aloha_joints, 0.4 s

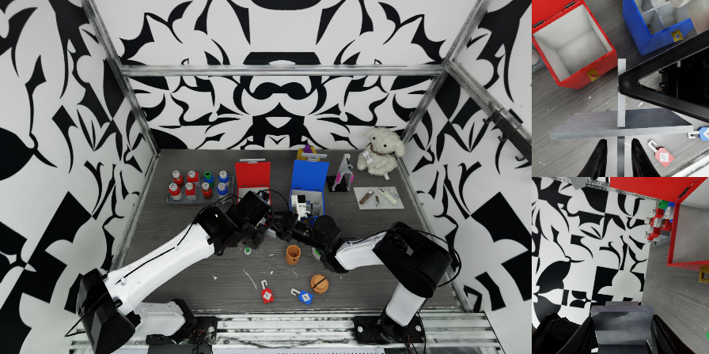R joints 44 101 34 67 -20 81, 283 54 176, 43 90 0, 15 -7 -99, 49. L joints -47 74 67 -53 -11 -16, 232 97 191, 45 -23 -87, -49 -87 -3, 20. Camera -128 72 892, 63 -1 -78, -1 -100 1
[-0.828, 1.286, 1.171, -0.933, -0.201, -0.273, 0.23, 0.766, 1.769, 0.596, 1.172, -0.347, 1.413, 0.55]

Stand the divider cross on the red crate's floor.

[-0.828, 1.290, 1.171, -0.932, -0.199, -0.268, 0.17, 0.766, 1.769, 0.596, 1.172, -0.347, 1.413, 0.47]
